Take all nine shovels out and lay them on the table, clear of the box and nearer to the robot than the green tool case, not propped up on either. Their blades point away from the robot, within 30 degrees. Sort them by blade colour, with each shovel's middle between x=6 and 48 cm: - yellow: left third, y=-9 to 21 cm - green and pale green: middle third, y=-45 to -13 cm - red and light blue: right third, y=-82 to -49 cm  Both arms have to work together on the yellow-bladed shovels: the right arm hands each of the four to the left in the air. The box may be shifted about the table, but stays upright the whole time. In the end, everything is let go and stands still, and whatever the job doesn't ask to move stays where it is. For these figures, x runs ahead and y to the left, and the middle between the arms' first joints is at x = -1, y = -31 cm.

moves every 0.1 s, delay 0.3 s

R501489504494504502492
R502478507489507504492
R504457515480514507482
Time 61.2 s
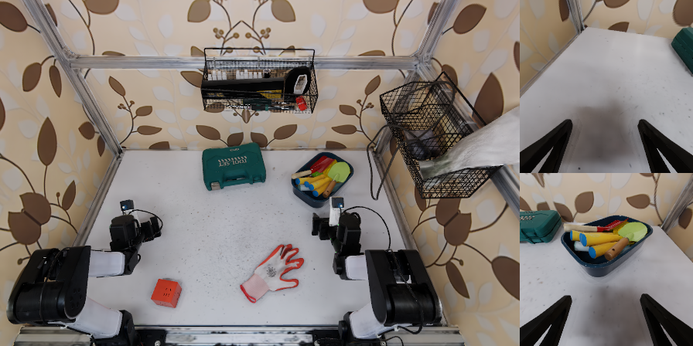C551 R557709373496541591600499504093 L395716371480554582597498525093

R505447517472518509486
R508462514463521511481
R511485505457522511487
R513515504453521510484
R513529506453520510490
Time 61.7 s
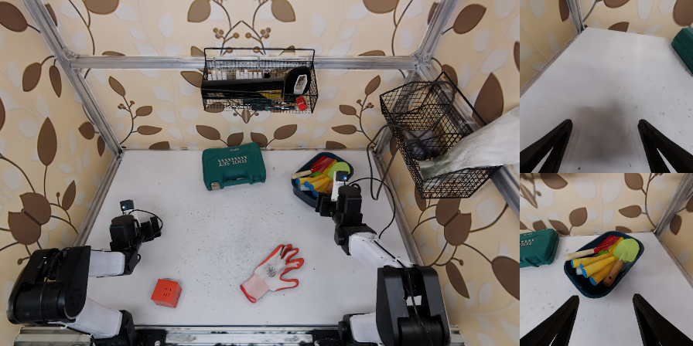C551 R558682387505553584599509488064 L395716371480554582597498525093

R514533511456520510487
R515530516459521510492
R516531510465520508500
R513533502468517507500
R508530488473513506500
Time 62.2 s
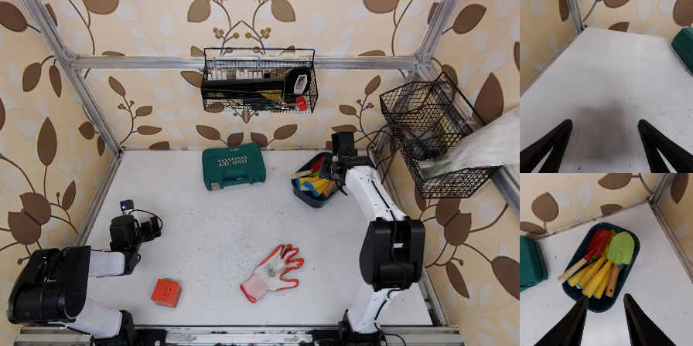C551 R561685402510584553593511465044 L395716371480554582597498525093

R504522486479509505500
R501514481485506504500
R500507483489504503500
R500505486493502502500
R500504491495502501500
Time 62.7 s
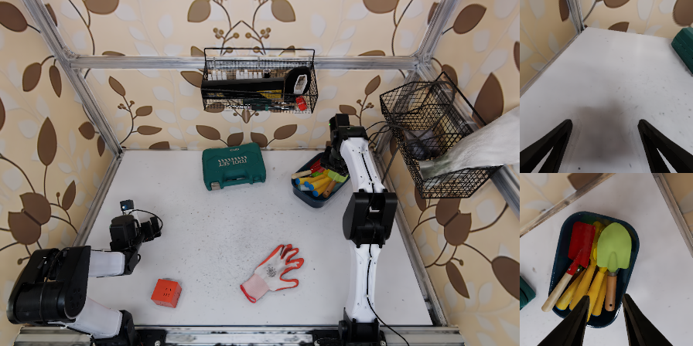C551 R565694407511595528586505449044 L395716371480554582597498525093

R500505493495501501500
R501505493495501501500
R501504495497501501500
R501503496
R500502498
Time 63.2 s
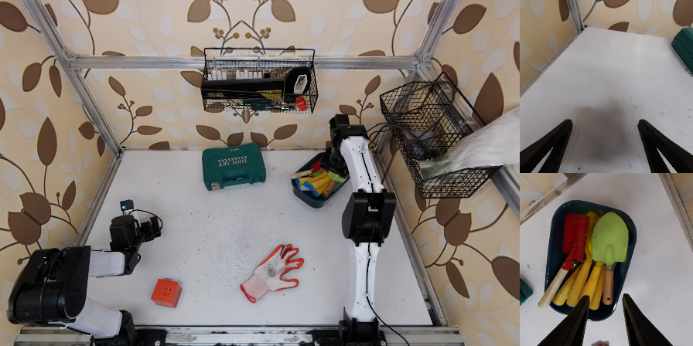C551 R565695405511596524585504447044 L395716371480554582597498525093

R499502498
hold
hold
hold
R500497501
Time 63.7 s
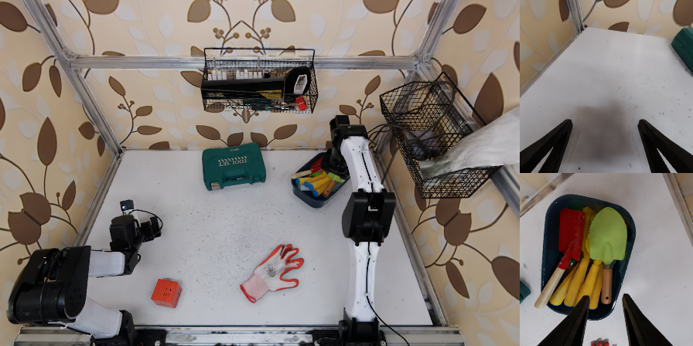C551 R565696404510597522584503447044 L395716371480554582597498525093

R500496501
R500496502
R500497502
R500497501
R501504503499501500483
R502511504496503500483
R502515505496503500491
R503522503495502500500
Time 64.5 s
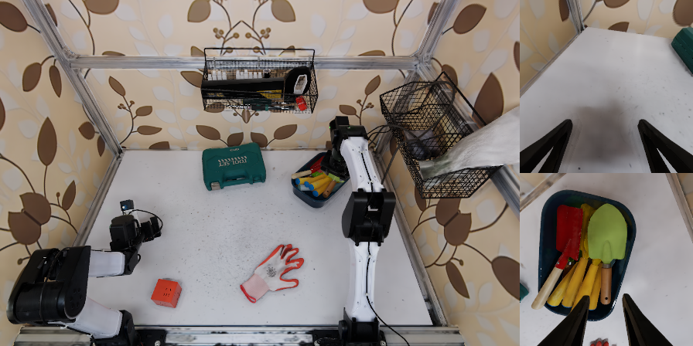C551 R565696404510597522584503447037 L395716371480554582597498525093

R503526498494502500500
R503526499494501500500
R504527501495501500500
R504528502495501500500
R504528502496501500500
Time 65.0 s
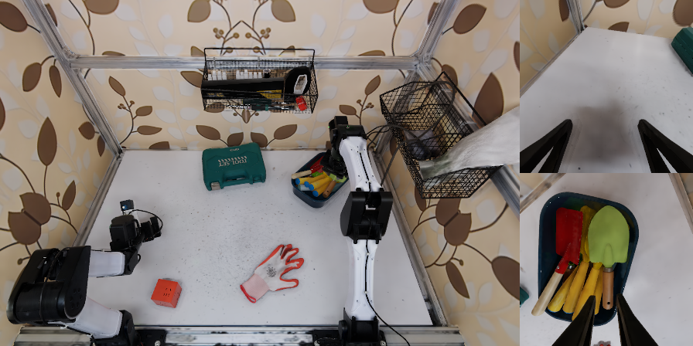C551 R565699405510597521583503445028 L395716371480554582597498525093

R503528503496500500500
R503528502496500500500
R503526503496500500500
R503525502496500500500
R503522501497500500500
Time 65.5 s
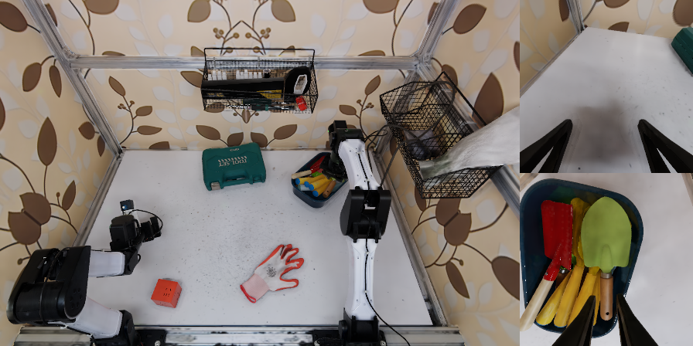C551 R566704406510598518583502444028 L395716371480554582597498525093

R503520501
R502520501
R503518502
R502517502
R502515500
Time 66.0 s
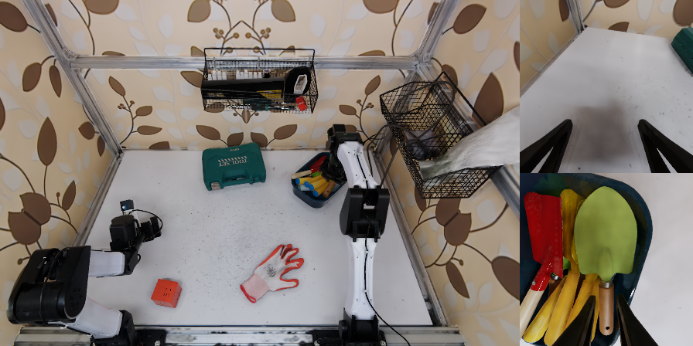C551 R566709407510598517583501444028 L395716371480554582597498525093

R502513500
R502513499497500500500
R502511499497500500500
R502511499497500500500
R502510499
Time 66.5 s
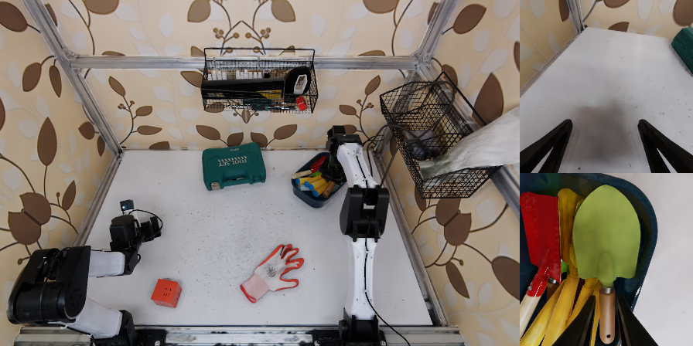C551 R566710407510598518583501444028 L395716371480554582597498525093

R501506500
R500502500
hold
hold
hold
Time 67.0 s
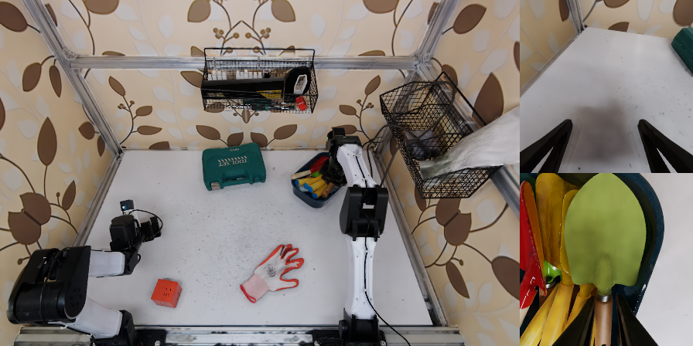C551 R567713407510598516583500444028 L395716371480554582597498525093

R499500500500499500472
R500501500500499500472
R500501500500499500479
R500501500500500500479
R500493500500500500479
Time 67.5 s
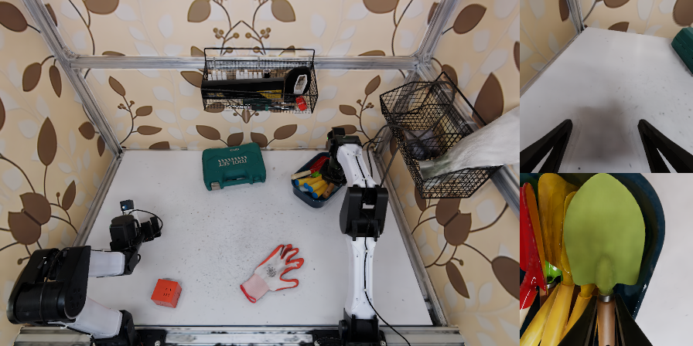C551 R567713407510598516583500444021 L395716371480554582597498525093

R500485500
R500475500502500499490
R500468499504500499490
R500460498507500499490
R501449499511500499490
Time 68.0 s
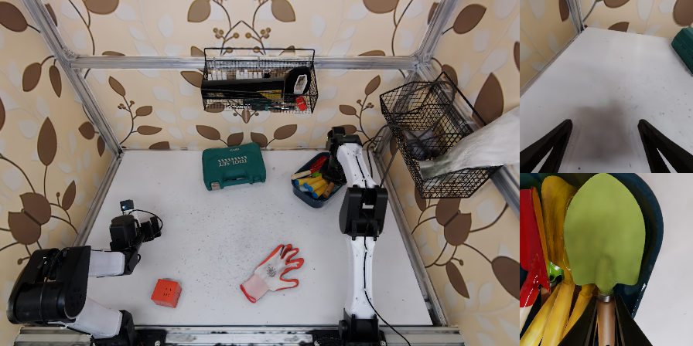C551 R567711408510598516583500444021 L395716371480554582597498525093

R502439501515500499490
R502434502517500498490
R502445503515500499490
R502460503512501499490
R502475502508501499490
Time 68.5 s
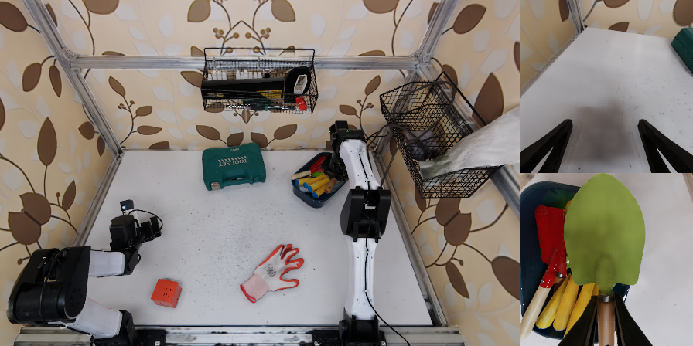C551 R567700407510597522583504444021 L395716371480554582597498525093

R501481501506501499490
R502481502506501499490
R502480502506501499490
R502480502506501499490
R502480502506501499490
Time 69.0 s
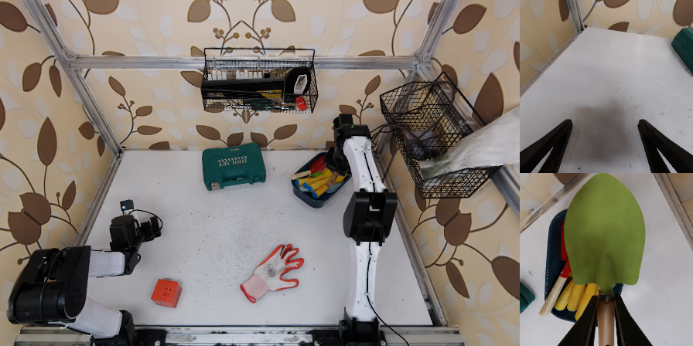C551 R567695407510596527583507444021 L395716371480554582597498525093

R502481502506501499490
R501484502505501499490
R501492502503500499490
hold
R501505500
R500505500
R500504500
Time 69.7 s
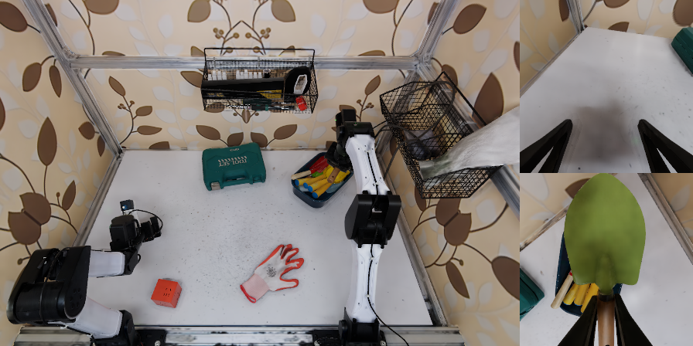C551 R568689408511594533583510445021 L395716371480554582597498525093

R500502500
R500502500
R500502500
R500502500
R500502500
R500502500
R489504496499499501490
R479506492498497502490
R455509482497494503490
R435504476499491505490
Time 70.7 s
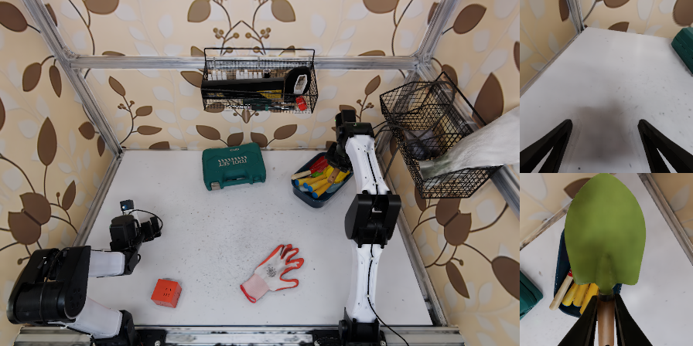C551 R568690407511594532583509444021 L395716371480554582597498525093

R421498472501489507490
R416496474502489509490
R418499474501491511490
R419505473499492511490
R419508470497492511490
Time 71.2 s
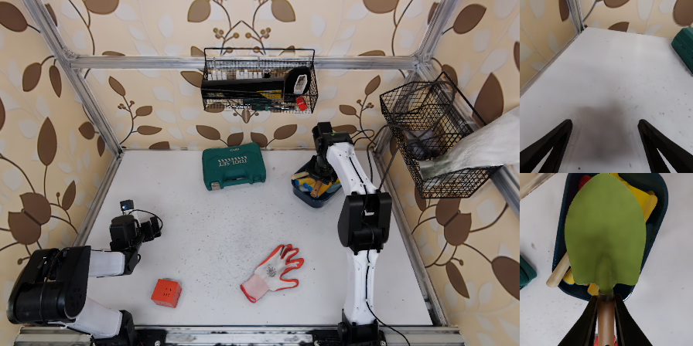C551 R545697397505597525589507456021 L395716371480554582597498525093

R418507469497491511490
R418506468497491511490
R418506467496491511490
R419508466495492511490
R419513466494492511490
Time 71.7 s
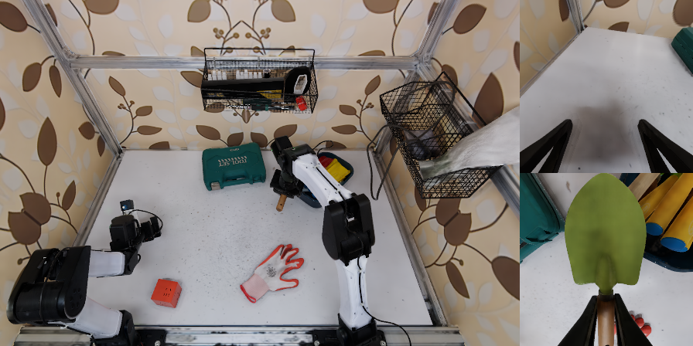C551 R513702385493597521594513470021 L395716371480554582597498525093

R419518467493492510490
R417520468492491509490
R421517470493491509490
R426514471493492509490
R439514474493493508490
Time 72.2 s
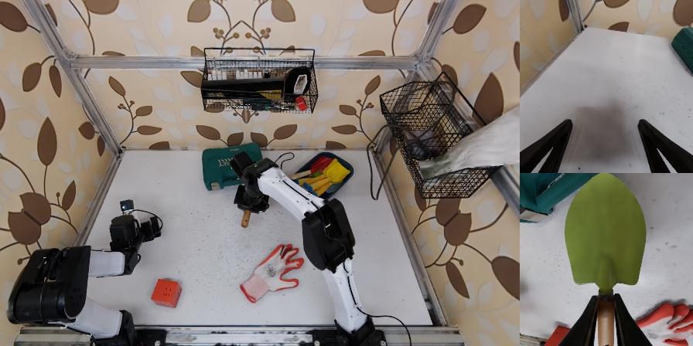C551 R482706372482597515596521484021 L395716371480554582597498525093

R449516478493495507490
R467522484494497504490
R478527489495499503490
R487527493496500502490
R492528495496500502490
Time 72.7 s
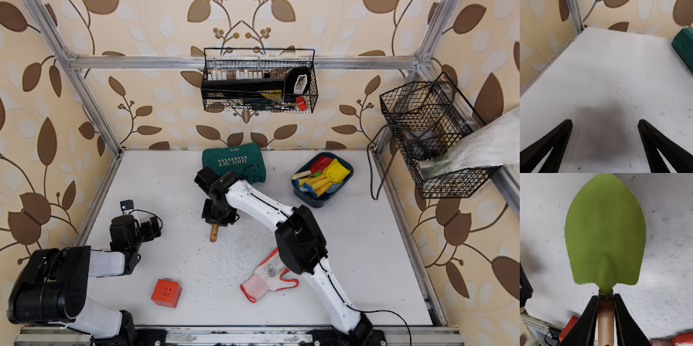C551 R459711363473596509596528493021 L395716371480554582597498525093

R494529494496500501490
R495529493496500501490
R495523493496500501490
R495517494496500501490
R495512494496500501490
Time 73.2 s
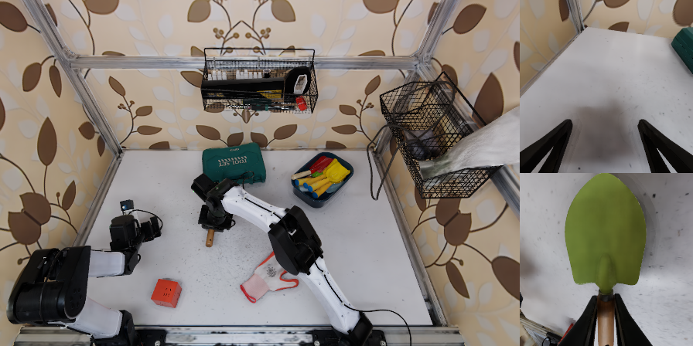C551 R457719363472596508595529493021 L395716371480554582597498525093

R495511493496499501490
R496511493496499500518
R497511493496499500518
R497510493496499500516
R498506494
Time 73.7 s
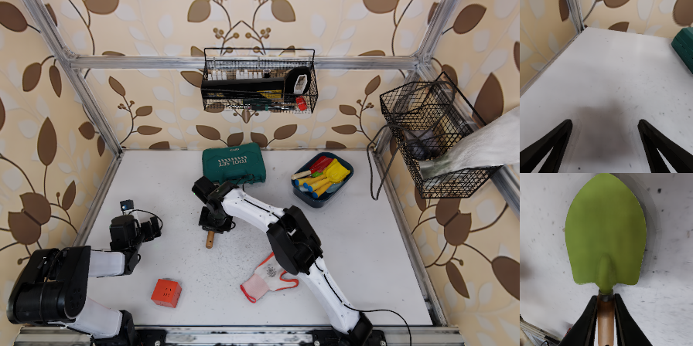C551 R457720363471595509595530493022 L395716371480554582597498525093

R499503496
R500501498
hold
hold
hold
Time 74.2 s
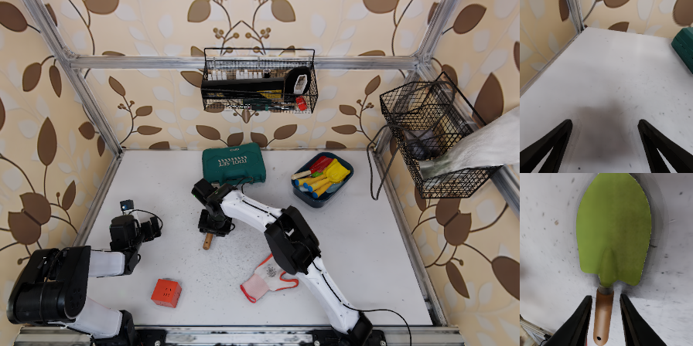C551 R456722361470595505595530492038 L395716371480554582597498525093

hold
R503490499
R506478499
R508459500
R509438503
R524427514503506499500
R544427519504512496500
R567435525503517492500
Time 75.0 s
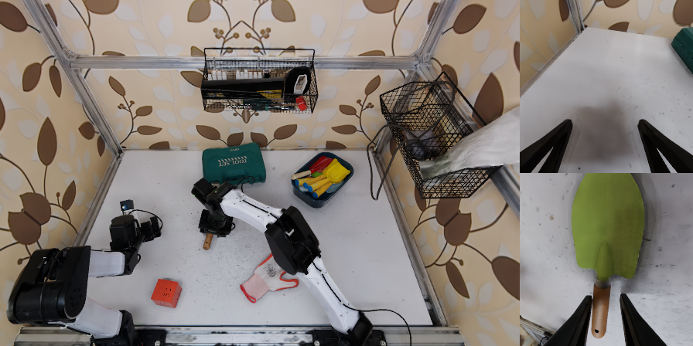C551 R456717361472596504596528492038 L395716371480554582597498525093

R581436532504521490500
R588442537506522490500
R590450536507522489500
R592462533507521489500
R591470534507520489500
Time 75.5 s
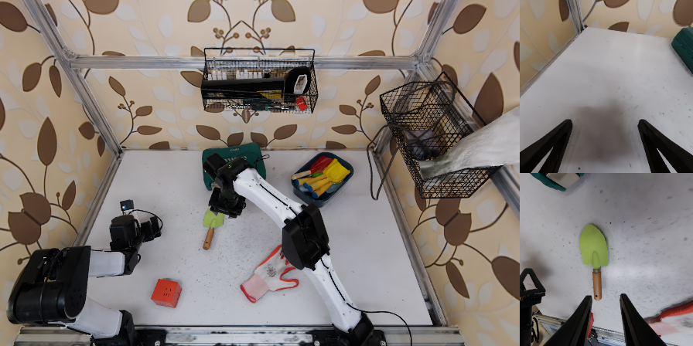C551 R474698371478597510594523476038 L395716371480554582597498525093

R591476534507520489505
R592481534507520488505
R592486533507520488500
R591488533507520487500
R589495533507519487500
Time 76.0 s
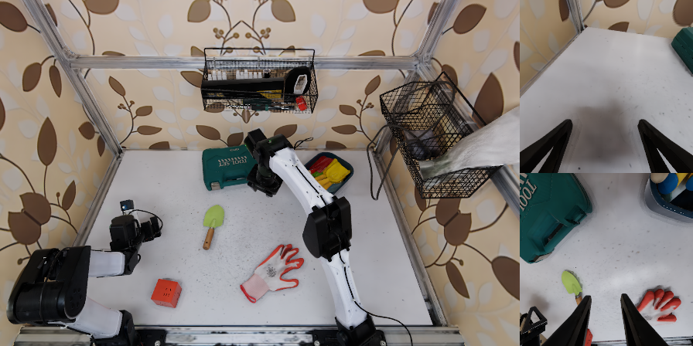C551 R507692387494598518586515451042 L395716371480554582597498525093

R587502534507518487500
R578511533506517488500
R571518532505515489500
R557516528505512490500
R548511525506510491500
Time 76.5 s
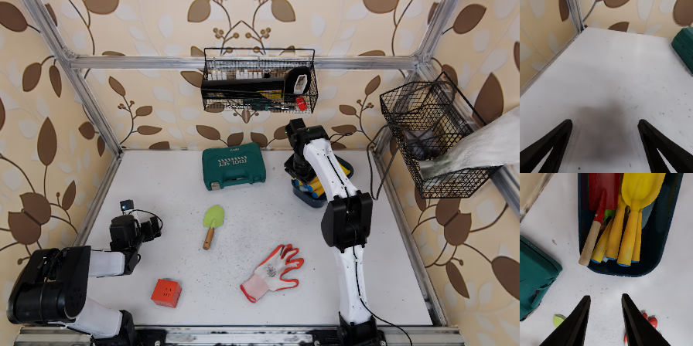C551 R540694399510597522571508431042 L395716371480554582597498525093

R535501520506507492500
R527496516506506494500
R519492511505504495500
R515492507504503495500
R512492505504502496500
